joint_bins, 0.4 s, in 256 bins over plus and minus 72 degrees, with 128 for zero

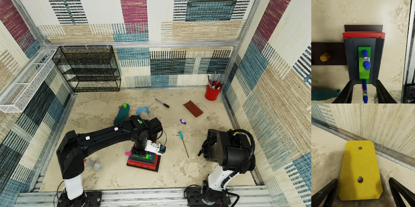R joints -11 95 15 40 40 28, 269 -472 25, 43 -75 -50, -86 -51 2, 92. L joints -58 109 92 -74 -1 45, 189 8 118, -2 3 -100, -97 22 3, 39. Camera -122 -65 881, 63 0 -77, -3 -100 -2

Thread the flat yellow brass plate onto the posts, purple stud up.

125 134 130 133 126 126 254 128 128 128 128 128 128 106
